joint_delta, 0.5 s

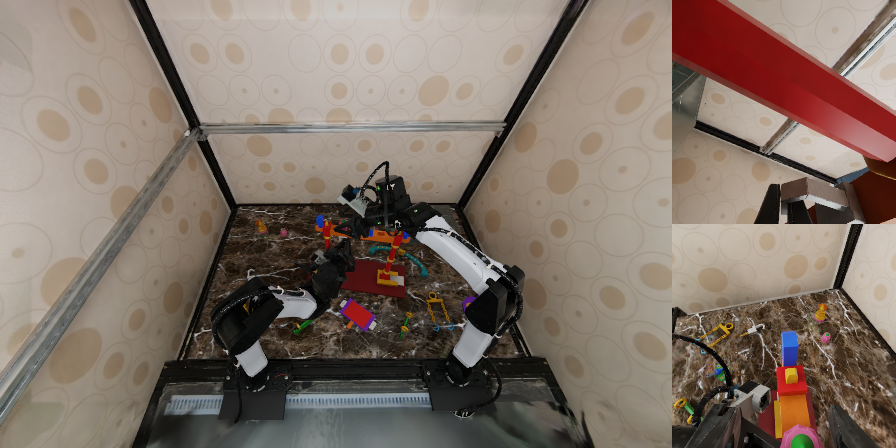R joints 34 102 102 -35 -36 -21, 358 45 334, 23 86 -45, 96 -27 -2, 55. L joints -48 96 37 63 -30 -118, 359 24 231, 94 -33 6, 12 49 86, 4. Camera -126 71 897, 65 -2 -76, -2 -100 0

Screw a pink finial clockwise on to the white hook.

R452607626343336288501 L500500500500500500496
